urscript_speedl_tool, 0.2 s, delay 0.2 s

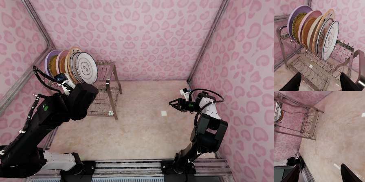R 231 687 455, -84 39 38, 50 82 26, 69. L -282 431 384, -38 27 88, 86 -26 45, 70. Camera 890, -1 77 64, 100 1 0

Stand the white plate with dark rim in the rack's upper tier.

speedl(in_tool([0.000, 0.000, 0.000, 0.00, 0.00, 0.00]), a=5) # right
rq_move(66) # right
speedl(in_tool([-0.003, -0.014, -0.019, -0.06, 0.02, -0.19]), a=5) # left
rq_move(65) # left
